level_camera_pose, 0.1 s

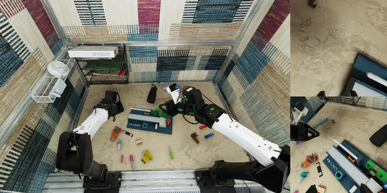R 96 579 412, -66 53 53, 74 32 59, 52. L -183 734 494, 8 82 57, 92 -28 27, 28. Camera 863, -1 78 63, 100 1 0
R524645353434553553574532559052 L454683373508582557592472527028

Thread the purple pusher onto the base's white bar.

R523640352429548552569532565053 L443682371489587548584483552027
